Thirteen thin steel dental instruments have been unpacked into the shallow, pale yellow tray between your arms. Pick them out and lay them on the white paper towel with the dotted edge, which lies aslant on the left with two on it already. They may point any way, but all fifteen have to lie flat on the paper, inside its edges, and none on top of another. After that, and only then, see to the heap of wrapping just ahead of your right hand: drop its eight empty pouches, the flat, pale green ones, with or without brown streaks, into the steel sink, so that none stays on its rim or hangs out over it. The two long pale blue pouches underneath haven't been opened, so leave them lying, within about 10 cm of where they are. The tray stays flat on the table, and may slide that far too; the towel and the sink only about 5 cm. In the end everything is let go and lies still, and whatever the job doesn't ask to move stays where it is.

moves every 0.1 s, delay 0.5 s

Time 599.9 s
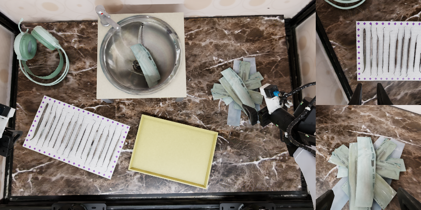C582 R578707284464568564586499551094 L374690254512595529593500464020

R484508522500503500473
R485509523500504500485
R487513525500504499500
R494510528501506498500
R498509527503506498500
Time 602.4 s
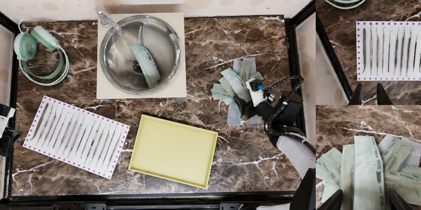C582 R572720292464566566587499549067 L374690254512595529593500464020

hold
hold
hold
hold
hold
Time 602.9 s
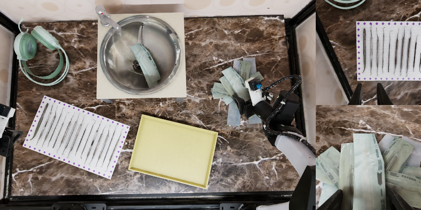C582 R572721293466567566588499547067 L374690254512595529593500464020

hold
R500501499499500499461
R500501499499500499461
R500501499499500500479
R500502498498500500487
R500502499499500500487
R500502498499500500487
R500502499
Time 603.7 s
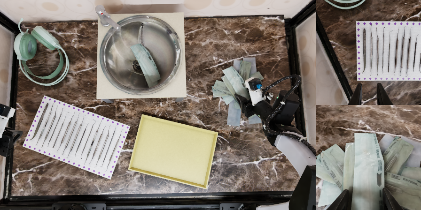C582 R572721293466567566588498547043 L374690254512595529593500464020

R500502499
R500502499
R500502499
R500502499
R500502499
R499492501
R498482503
R497465504
R496447506
R496434507503499500490
R497424511507499500490
R497440509507499501490
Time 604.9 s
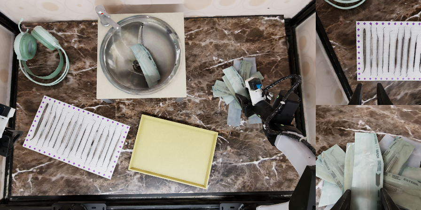C582 R572721293466568565588499547043 L374690254512595529593500464020

R497460505506499501490
R496475503505499501490
R497477505506499501490
R497474508508499501490
R497473510510499501490
